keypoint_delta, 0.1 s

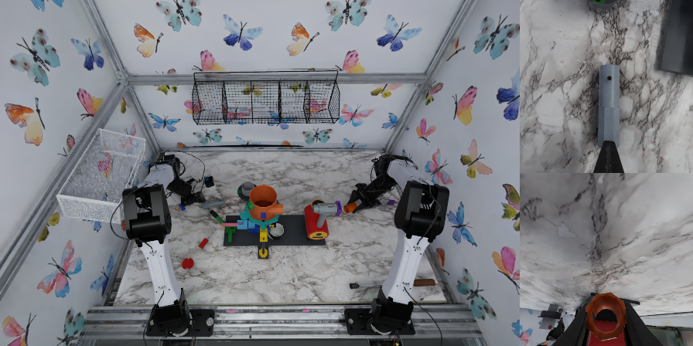R 365 826 499, -48 87 -12, 37 8 -93, 34. L -236 831 534, 49 87 10, 20 0 -98, 0. Camera 881, 0 77 63, 100 0 0

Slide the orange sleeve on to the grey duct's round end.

R517498483521510490500500507 L500500500500500500500500500
